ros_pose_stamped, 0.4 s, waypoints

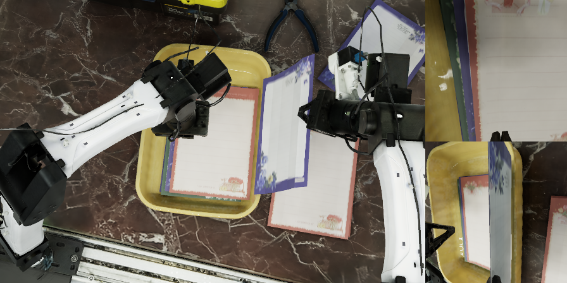R 341 -159 201, 17 59 -79, 7 -81 -59, 1. L 291 50 85, -3 -6 -100, 15 -99 6, 0. Camera 74 -53 1078, 20 4 -98, 21 -98 0
right_pose: {position: {x: 0.3407, y: -0.1588, z: 0.2012}, orientation: {x: -0.946, y: -0.007, z: -0.093, w: 0.311}}
right_gripper: {position: 0.0007}
left_pose: {position: {x: 0.2909, y: 0.0502, z: 0.0849}, orientation: {x: 0.997, y: 0.073, z: -0.019, w: 0.031}}
left_gripper: {position: 0.0000}

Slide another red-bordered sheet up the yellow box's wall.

right_pose: {position: {x: 0.3400, y: -0.1572, z: 0.2118}, orientation: {x: -0.941, y: -0.014, z: -0.102, w: 0.322}}
right_gripper: {position: 0.0000}
left_pose: {position: {x: 0.2960, y: 0.0507, z: 0.0980}, orientation: {x: 0.996, y: 0.074, z: -0.005, w: 0.041}}
